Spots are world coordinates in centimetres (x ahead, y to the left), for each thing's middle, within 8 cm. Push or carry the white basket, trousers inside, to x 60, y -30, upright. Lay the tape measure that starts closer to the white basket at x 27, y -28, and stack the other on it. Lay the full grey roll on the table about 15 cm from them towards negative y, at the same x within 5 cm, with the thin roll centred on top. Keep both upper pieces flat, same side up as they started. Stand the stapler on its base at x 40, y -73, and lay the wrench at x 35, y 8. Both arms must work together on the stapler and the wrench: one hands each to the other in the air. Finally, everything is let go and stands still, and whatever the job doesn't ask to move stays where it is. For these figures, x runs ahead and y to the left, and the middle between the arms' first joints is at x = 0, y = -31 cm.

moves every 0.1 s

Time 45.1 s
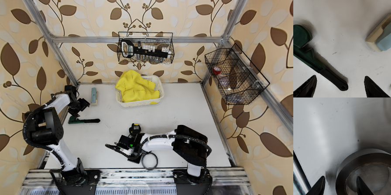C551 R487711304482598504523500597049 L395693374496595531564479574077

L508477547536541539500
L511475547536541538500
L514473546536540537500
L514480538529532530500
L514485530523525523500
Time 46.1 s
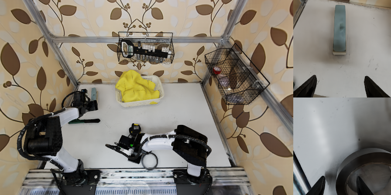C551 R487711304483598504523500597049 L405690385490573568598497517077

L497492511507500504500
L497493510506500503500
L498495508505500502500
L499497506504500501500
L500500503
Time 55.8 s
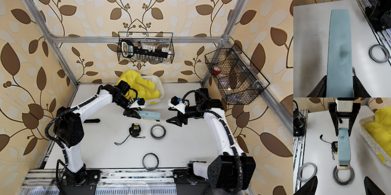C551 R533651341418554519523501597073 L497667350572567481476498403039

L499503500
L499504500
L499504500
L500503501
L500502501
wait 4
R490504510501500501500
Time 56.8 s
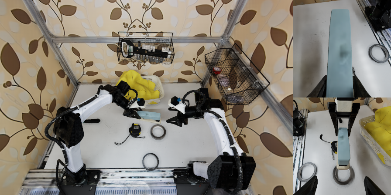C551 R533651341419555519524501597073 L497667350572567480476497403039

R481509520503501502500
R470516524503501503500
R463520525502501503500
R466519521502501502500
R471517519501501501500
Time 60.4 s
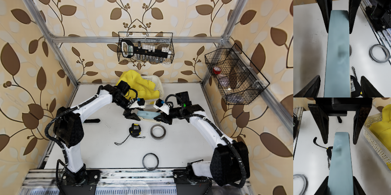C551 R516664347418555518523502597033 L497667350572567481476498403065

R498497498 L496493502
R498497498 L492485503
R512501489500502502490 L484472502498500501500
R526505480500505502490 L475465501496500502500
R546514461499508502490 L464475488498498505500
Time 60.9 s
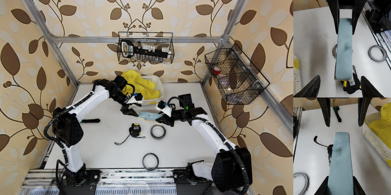C551 R521664343419554522527501596033 L494657353573566483478500403065

R558520450498510502490 L457490473499497508500
R559523450498511501490 L459516458499488515500
R554522454498510502490 L465527455504480521500
R550521467499509502490 L478540454505472526500
R549522474500509502490 L492548456505468529500
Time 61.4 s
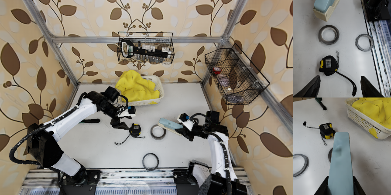C551 R549671332430556544551496586033 L482665331559580489492492401065

R554524486498514504490 L509553460504466530500
R560525495496520507490 L520554465504464530500
R567525516499523507490 L533551471505467528500
R572523534504525504490 L541550474505470526500
R565518551505525503490 L540544483505478521500
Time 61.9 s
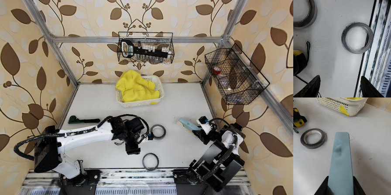C551 R578682338447558562575498566033 L495688308525597497517492402065

R561513561504528505490 L540530489506485514500
R554510569504528505490 L525511501507489506500
R549512574504527505490 L512500508507492502500
R541518570502522503490 L501497511506494501500
R537522565502519502490 L499497510506496501500
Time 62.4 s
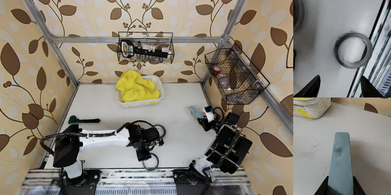C551 R593690362463555575590500544033 L503693304518598499525494403065

R529524547502513500490 L499497510506497501500
R521525531502508499490 L499497509506497501500
R513523515501505499490 L500497508505498500500
R507523507500503500490 L500498505503499500500
R504516503 L500498502
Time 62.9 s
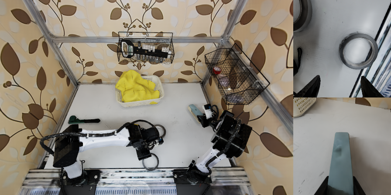C551 R597699371468555577593501537033 L503693307516599504528499404065

R502512501 L500498501
R501509500
R501508499
R501509499
R500510498
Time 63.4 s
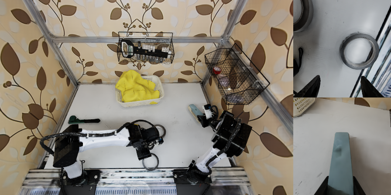C551 R598700372469554578593501537033 L503693307516599504528500404065

R500509498
R500506499
R501504499
R500503499
R500503498
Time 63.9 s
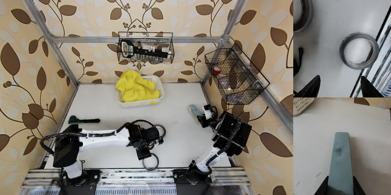C551 R598701372469554578593500537033 L503693307516599505528500404065

R500503498
R500503498
R500503498
R500503498
R500503498
R500503498
R500503498
R500503498
R500503498
R499502499
R499502499
R499502499
R499502499
R500502499
R500501500499500501540 L512515502501500498479
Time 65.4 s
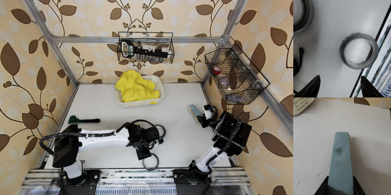C551 R598701372469554578593501537035 L503693307517598505528500404061

R499499501500500500540 L523529504501500496479
R500498501501500500539 L523544504501499497488
R501492504504500498507 L516557501499500501500
R502481505504499498500 L505553497498500505500
R502471505504499498500 L500542496498500505500
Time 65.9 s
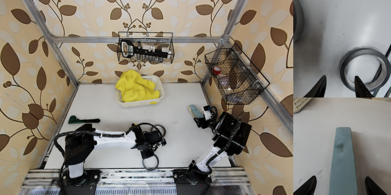C551 R597704370468557575593505536077 L509705309519598506528500404045

R493456495502498500500 L499527496499500503500
R486441486501496501500 L497519496
R468439467505482499500 L496515496499500503500
R453448450508469498500 L496515496499500504500
R446464441507462500500 L495515495499500504500
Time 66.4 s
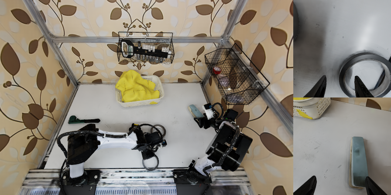C551 R589688360458558569587505549077 L510708309520598506527500404045

R445472438505461502500 L494514496499499504500
R456474451506469501500 L495509497499499503500
R467474462508477500500 L498504500
R478478478509486500500
R487480490509491499500
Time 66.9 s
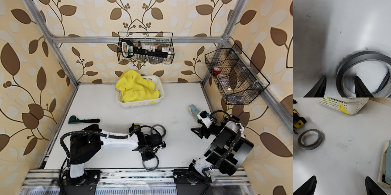C551 R578684343438558552568508573077 L508711307517598504528500404045

R493482499509495499500
R497483503509497499500
R499483504509499499500
R500483505508499499500
R500486504507500499500
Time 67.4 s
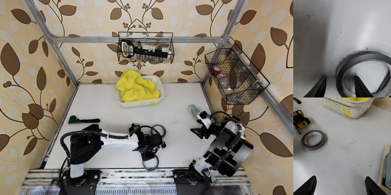C551 R577681343436556553566503575077 L508711307517598504528500404045

R500491503504500500500
R500497501
hold
hold
hold
hold
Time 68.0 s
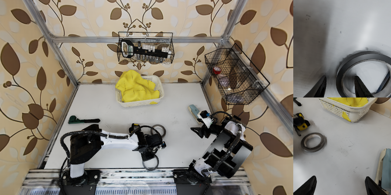C551 R577680344436554555566501575077 L508711307517598504528500404045

L500499500500500500460
L500499500500500500460
L500499500500500500477
L500499500500500500489
L500499500500500500489
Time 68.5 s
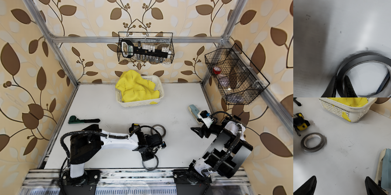C551 R577680344436554555566501575077 L508711307517599504528500404012

L500499500500500500489
hold
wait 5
L501490500
L501481500
L499473513499495501490
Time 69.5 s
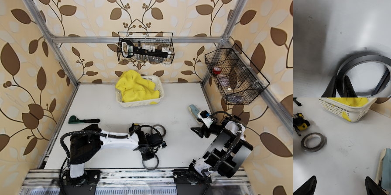C551 R577680344436554555566501575077 L509709308516599504528500404012

L496468525499490503490
L500470547499472502490
L501478564500455502490
L501492565499451503490
L497502558498454505490
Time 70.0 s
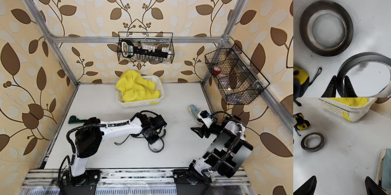C551 R577680344436554555566501575077 L513698329515598512563499422012

L499504549498465504490
L504500545499473501490
L502499529500483501490
L497501514499491502490
L493504501499496503490
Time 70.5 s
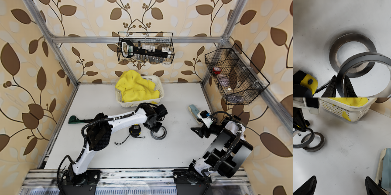C551 R577680344436554554566501575077 L516697344513598516582499442012

L494505499499498503490
L496505499
L496505499
L497505500
L498504500
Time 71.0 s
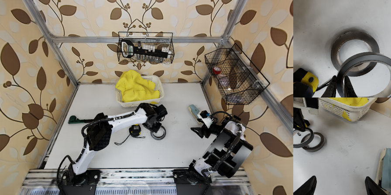C551 R577680344436554554566501575077 L515697343510598515583500444012

L498504499
L499502499
hold
hold
L502503512
L504506525
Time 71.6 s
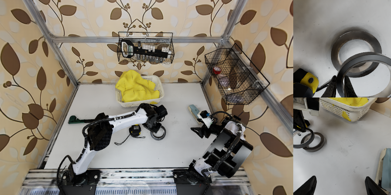C551 R577680344436554554566501575077 L515699344509598515583501444012

L506511527500501499490
L506513524501501497490
L503513511500502498490
L505513504500503498490
L504510501500503498490
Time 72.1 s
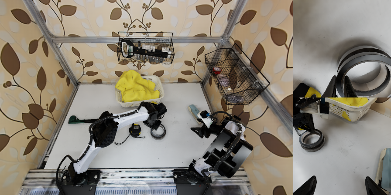C551 R577680344436554554566501575077 L515705351508598515584501446012

L503508500
L503504500
L504501501
L503501501
L503501500
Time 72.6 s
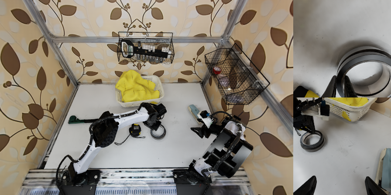C551 R577680344436554554566501575077 L515706351509598515583501445012

L503501500
hold
hold
hold
hold
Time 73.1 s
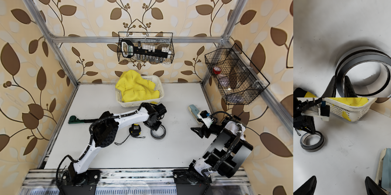C551 R577680344436554554566501575077 L516706351510598515582500443012

hold
hold
L499500501500500500540
L499499500500500500540
L499498500500500500532
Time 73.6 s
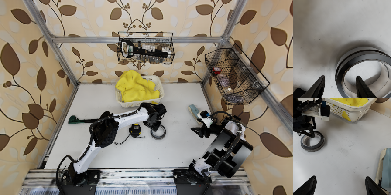C551 R577680344436554554566501575077 L516706351510598515582500443050

hold
L498487498
L497475496
L496456495
L497437495
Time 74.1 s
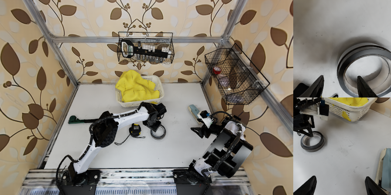C551 R577680344436554554566501575077 L514705350508599513582501443053

L499443496
L498457495
L495472494
L497479494
L500479496
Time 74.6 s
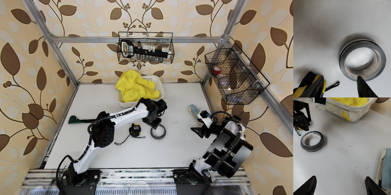C551 R577680344436554554566501575077 L514696350507599513583501444053

L502479498502499497500
L503479499502499497500
L503482500502499497500
L501489500
L500498499
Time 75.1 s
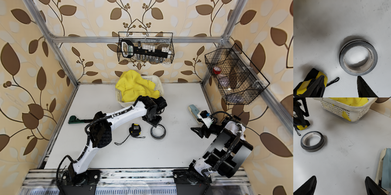C551 R577680344436554554566501575077 L514689350511598515583500444053

L499504499
L499506499
L500505499
L500505499
L500506499
L500505500
L500505500
L500505499
L500505500
L500505500
L499505500
L499504500
L499504500
L499504500
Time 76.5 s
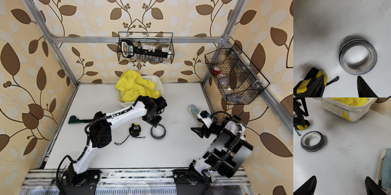C551 R577680344436554554566501575077 L514689350510598515583500445053

L499504500
L499503500
hold
hold
hold
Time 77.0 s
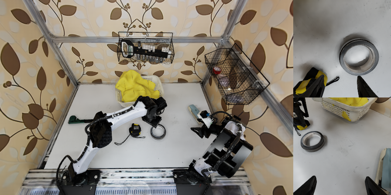C551 R577680344436554554566501575077 L514690350509599514583500444053

hold
hold
hold
hold
hold
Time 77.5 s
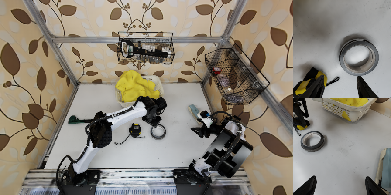C551 R577680344436554554566501575077 L514690350510598514583500444053

hold
hold
hold
hold
hold
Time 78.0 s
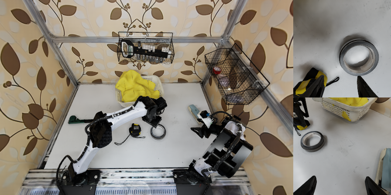C551 R577680344436554554566501575077 L514690350510598514583500445053

done
